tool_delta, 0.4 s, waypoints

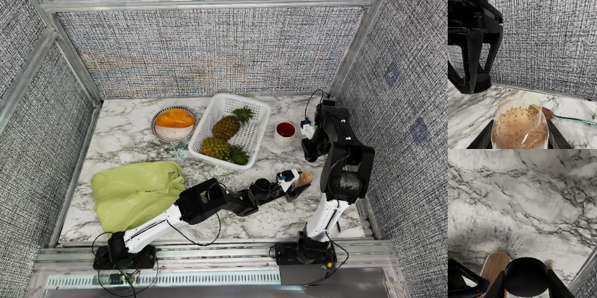R 329 858 529, 2 100 2, 96 -2 26, 42. L 289 891 443, 93 -11 35, 35 0 -94, 50. Camera 961, -1 84 55, 100 1 0

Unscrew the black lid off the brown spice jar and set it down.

R501513557502499537485 L500500500500500500480
